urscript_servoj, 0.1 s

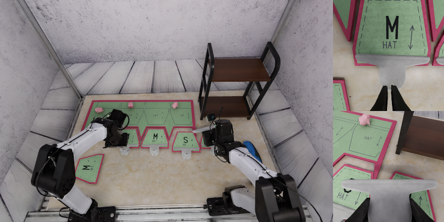R joints 6 67 29 -6 -3 -4, 324 -263 100, 73 12 -68, 18 -98 2, 50. L joints -22 96 65 -50 -2 -17, 308 192 70, 16 -2 -99, -8 -100 1, 4. Camera -135 -36 892, 62 -2 -79, -7 -100 -3
servoj([0.1108, 1.1639, 0.5128, -0.0993, -0.0477, -0.0696]) # right
rq_move(110) # right
servoj([-0.3815, 1.6753, 1.1398, -0.8788, -0.0326, -0.2984]) # left
rq_move(242) # left

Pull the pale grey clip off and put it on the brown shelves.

servoj([-0.0974, 1.3281, 0.5564, 0.0169, -0.0976, -0.1041]) # right
rq_move(152) # right
servoj([-0.3924, 1.6789, 1.1464, -0.8518, -0.0505, -0.2858]) # left
rq_move(245) # left
